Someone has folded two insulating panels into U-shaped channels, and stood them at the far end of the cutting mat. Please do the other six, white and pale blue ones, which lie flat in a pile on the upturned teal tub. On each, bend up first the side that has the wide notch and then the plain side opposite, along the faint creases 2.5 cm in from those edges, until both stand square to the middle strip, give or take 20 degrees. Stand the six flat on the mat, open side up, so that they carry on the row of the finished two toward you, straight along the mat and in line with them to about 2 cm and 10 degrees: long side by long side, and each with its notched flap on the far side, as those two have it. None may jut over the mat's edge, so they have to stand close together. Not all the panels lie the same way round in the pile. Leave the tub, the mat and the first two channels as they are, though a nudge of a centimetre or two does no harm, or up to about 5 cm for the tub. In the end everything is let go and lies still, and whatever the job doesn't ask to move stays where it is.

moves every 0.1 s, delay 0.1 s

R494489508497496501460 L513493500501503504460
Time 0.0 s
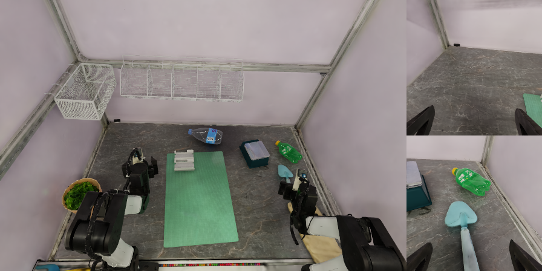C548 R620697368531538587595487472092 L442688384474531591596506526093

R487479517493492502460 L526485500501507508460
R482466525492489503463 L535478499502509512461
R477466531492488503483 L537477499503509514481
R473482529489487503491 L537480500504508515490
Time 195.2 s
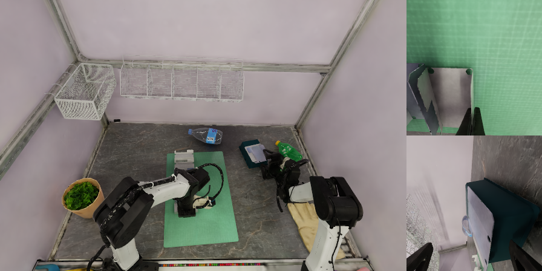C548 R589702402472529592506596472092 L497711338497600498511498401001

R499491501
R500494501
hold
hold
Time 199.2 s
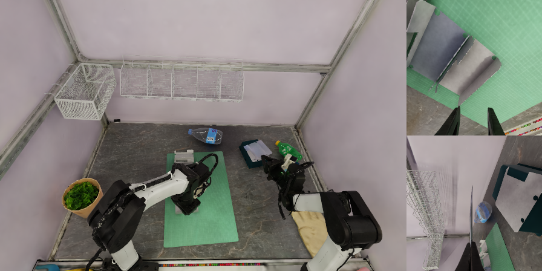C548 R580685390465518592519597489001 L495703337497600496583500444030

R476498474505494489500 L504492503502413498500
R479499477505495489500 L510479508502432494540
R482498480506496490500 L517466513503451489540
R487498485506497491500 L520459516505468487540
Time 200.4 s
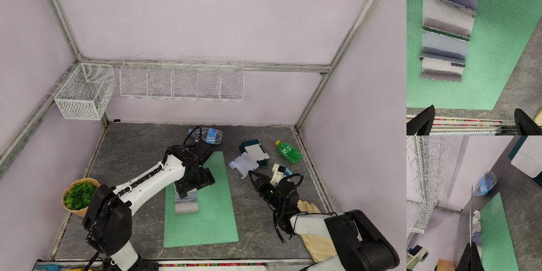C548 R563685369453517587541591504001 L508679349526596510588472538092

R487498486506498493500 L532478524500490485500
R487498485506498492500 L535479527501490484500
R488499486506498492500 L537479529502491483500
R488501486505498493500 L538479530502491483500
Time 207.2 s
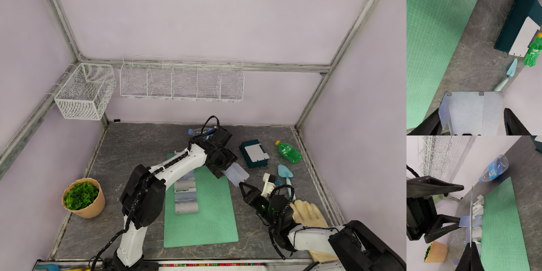C548 R552685357448516584551584516001 L539680372554582520566445551068

R500499501503499497500 L499502499
L499502499
hold
L499502499
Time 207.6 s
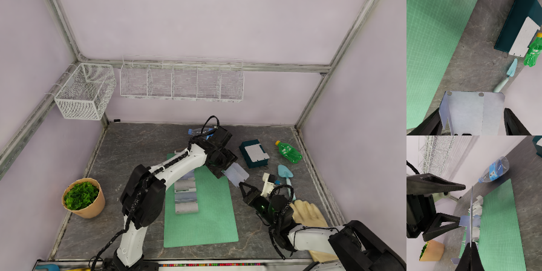C548 R552685357448516584554582518001 L539680372554582520566445551068

hold
hold
L499502499
hold
hold
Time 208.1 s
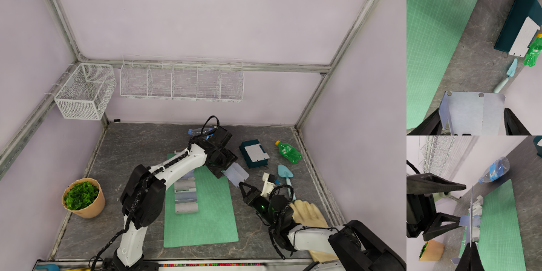C548 R552684357448516584554582518001 L539680372553582520566445551068

hold
hold
hold
hold
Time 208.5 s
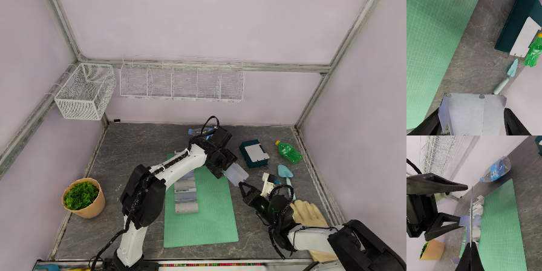C548 R552684357447515583554582519001 L539681371553582520566445552068

hold
R501500501500501499500 L499500499500500500525
L498501499500500500525
R500500500506499490500 L498500499500500500514
R500500500513497481500 L499498500
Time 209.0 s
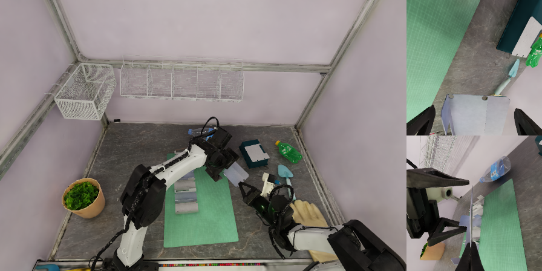C548 R552684357447515583554582520001 L539682371553583519566446552092

R501500501524495463500 L500496500
R501500501534492449500 L500496500
R501500501540491439500 L500496500
R501500500544490434500 L500496500
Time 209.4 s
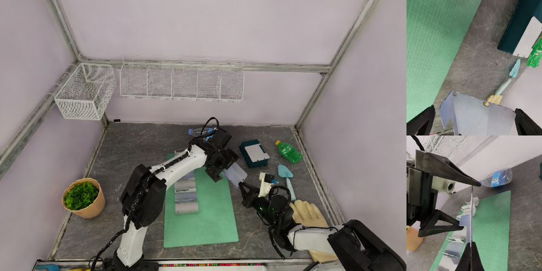C548 R552683357447514583578547541001 L539682371553583519566446552092

R500500500535492448500 L500496500
R501500501525495462500 L500496500
R501500501515497476500 L500496500
R501500501510498485500 L500496500
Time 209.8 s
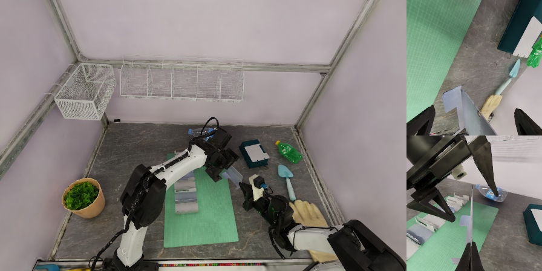C548 R552682358446514583584498554001 L539682371553583519566446552092

R501500501506499491500 L504495495501500500460
R501500501503500495500 L507495491501500500460
R500500500502500497500 L509494489501500500477
L507494491
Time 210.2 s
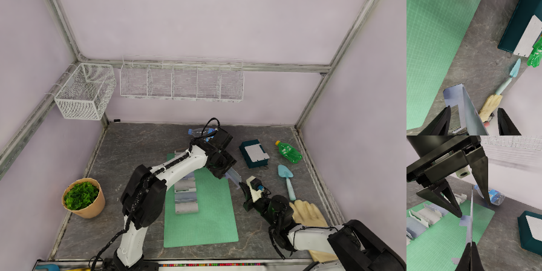C548 R552682358446513583583490555001 L540682369553583519567446552052

L506493493
L504494494
L505494493
L506494492
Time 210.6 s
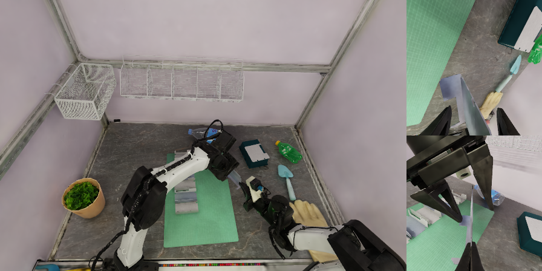C548 R552682358446513583582488555001 L542682367553583519566446552051

L506494492
L505495494
L503495496
L501495498
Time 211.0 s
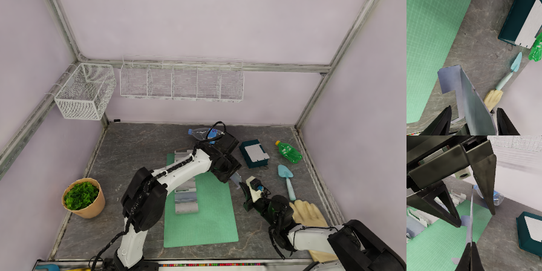C548 R552682358447513584583488555001 L544681365553583519567446552051

L500495499
L500495499
L501496499
L501498499
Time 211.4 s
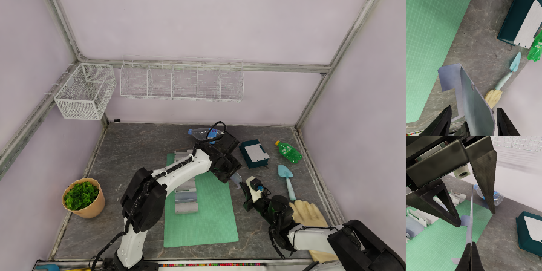C548 R552682358447513584583488555001 L544680365553583520566445552051

hold
hold
hold
L500500500500500500472
R500500500500500499500 L500500500500500500472
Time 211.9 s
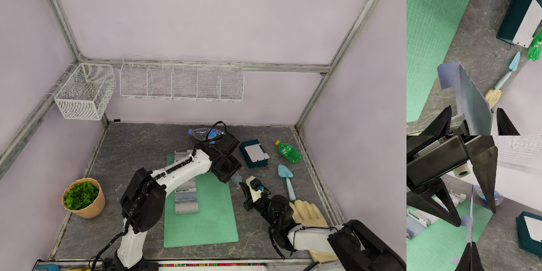C548 R552682358447513584583488555001 L544680365553583520566445551038

R500500500497501504500 L500500500500500500486
R500500500493501509500
R500500500482504526500
R500500500472507540500
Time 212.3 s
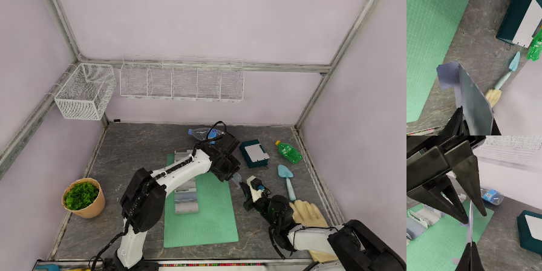C548 R553682358447514584584497554001 L544680365553582520566445551024

R499500500465508551500
R500500500461509557500
R500500500459510560500
R499500500458510561500
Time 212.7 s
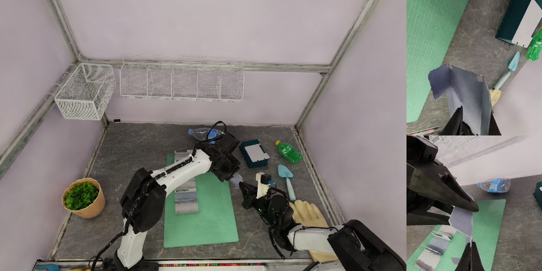C548 R552684357447515584575554537001 L544680365553582520566445551024

R500500500469507546500
R501499501479505530500
R500499500489503516500
R500500500494502509500
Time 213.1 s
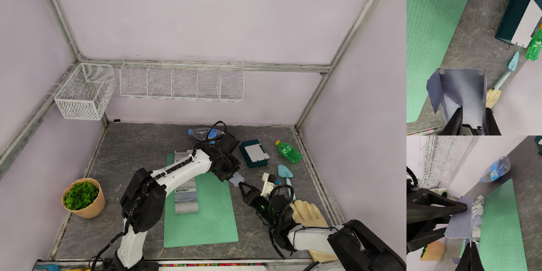C548 R552684357447516583550585516001 L544680365553582520566445551024

R500500500496501505500
R501499501497501503500
R500499500500500499500 L501500501
R500499500502499496500 L503498503
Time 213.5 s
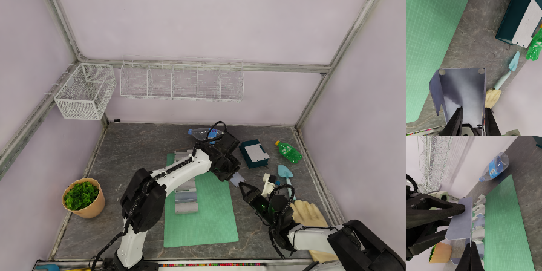C548 R552685357447517583546588512001 L544680365553582520566445551024

R500498500505499494500 L506496505
R500497500506499492500 L509494507
R499497500507499492500 L510496509
R500497501506499493500 L509502507
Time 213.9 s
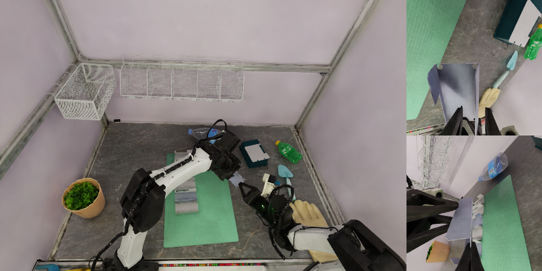C548 R552685357448517584550585514001 L545676365554581521565444551024

R500497501504499495500 L506510505
R500497501504499496500 L505512504
R499497500503499497500 L505510504
R499497500503499497500 L505509505
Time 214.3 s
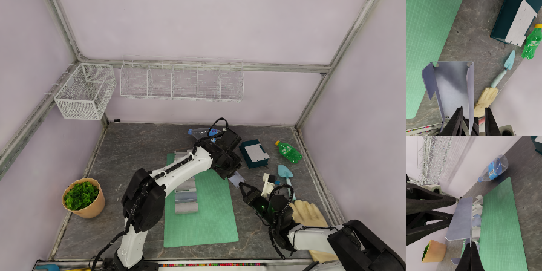C548 R552685357448517584552584516001 L545676365554582520566444551024

R499497500502499498500 L505509505
R499497500 L504508504
R499497500 L503504502
R499498500 L502499502
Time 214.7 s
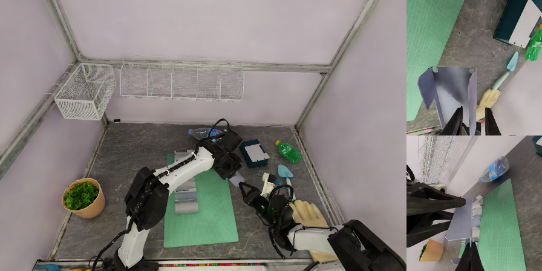C548 R552684357448516584554582518001 L546679366552583519566446552024

L502497502
L501498501
hold
hold
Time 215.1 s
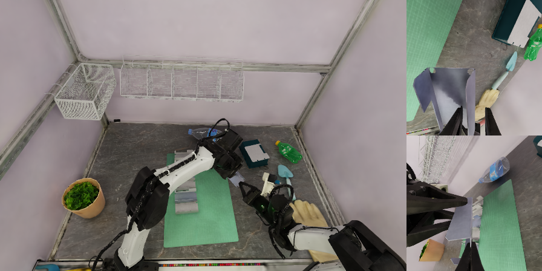C548 R552684357448516584554582518001 L546678367553583520566445551024

hold
hold
L500501500500500499476
L500501500500500499476
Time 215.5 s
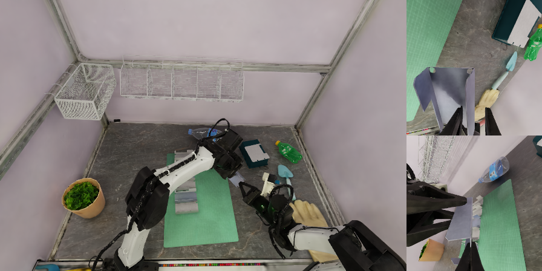C548 R552684357448516584554582517001 L546678367553583520566446552009

L500501500500500499492
L500501500
hold
hold
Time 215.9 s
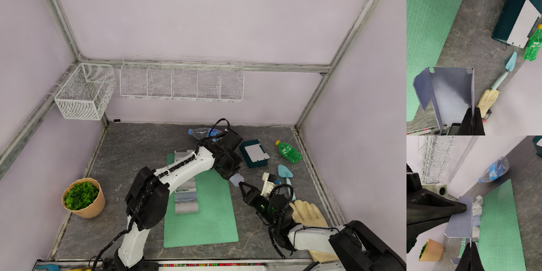C548 R552685357448517584554582517001 L546678367553582520566445552001

R501499499500500501540
R501499499501500501540
R509497487501500501525
R517496474
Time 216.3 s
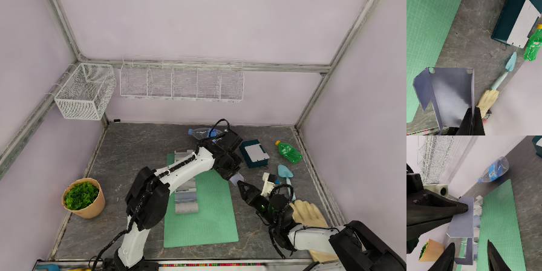C548 R552684357448516584554582518040 L547679367554582520566445551001

R518497472
R525506490497499493500
R531517510492499486500
R535525518490498481500
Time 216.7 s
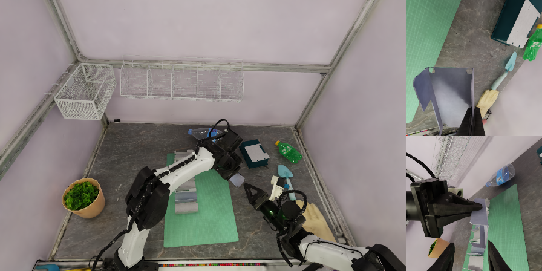C548 R561679353449512585554582520040 L547679367554582520566445551001

R524521524491494480500 L499499499508513504500
R514521527491492480500 L499499499516525508500
R511523532491491480500 L499499499523536511500
R506525519491492484500 L499499499519530509500
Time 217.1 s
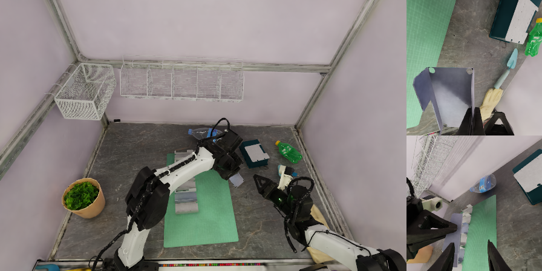C548 R569679365452524584567572518040 L547679367553582520575443535001

R506525520491493484500 L499499500521533509500
R506524524492494484500 L499499500523537510500
R510522535492495482500 L499499500527542512500
R509521524493496486500 L500499499521533509500
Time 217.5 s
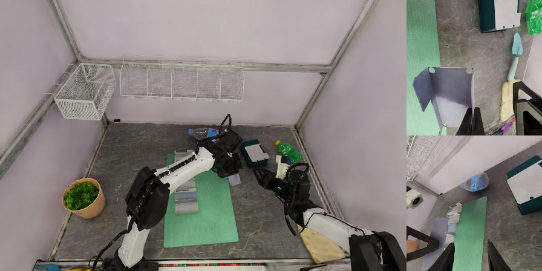C548 R572680375452534581576563518040 L546679367553583519585447497001

R508522522492496485500 L500499499522535510500
R508525525491495484500 L499499500524538511500
R510525535491495483500 L499499500528543512500
R510524523492497486500 L500498500522533509500
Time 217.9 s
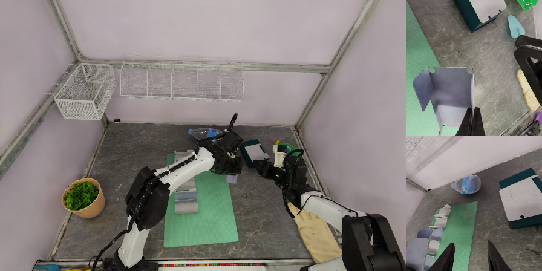C548 R574681386455542579583553520040 L546679368552583519581459459001

R509526521491497486500 L500498500522535509500
R509527524491497484500 L500498500524538510500
R511527536491497482500 L500498500528543512500
R511526524492498486500 L501498500522534509500
